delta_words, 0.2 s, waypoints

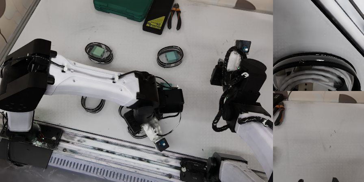R 287 571 371, 14 42 90, 99 0 -15, 28. L 18 671 197, 0 100 -1, -85 -1 -52, 58. Camera 698, 0 90 43, 100 0 0

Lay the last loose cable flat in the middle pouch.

R right 0 open 1 L tipaway 0 open 15
